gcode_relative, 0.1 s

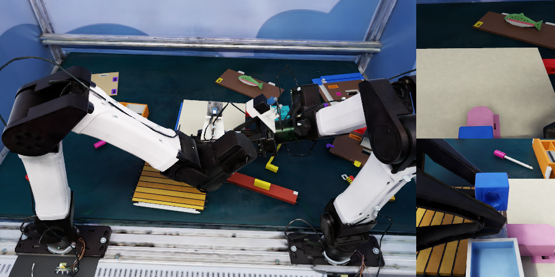R 241 -92 106, 3 96 -29, 100 -4 -1, 46. L 238 -29 127, 95 -4 -30, -5 -100 -3, 28. Camera -296 -34 686, 67 3 -74, 4 -100 0

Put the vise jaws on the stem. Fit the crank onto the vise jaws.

T1 G91 G1 X0.0 Y0.0 Z0.0 A0.0 B0.0 C0.0 S46.8
T2 G91 G1 X-0.2 Y-0.3 Z-0.3 A0.2 B0.0 C0.1 S28.7
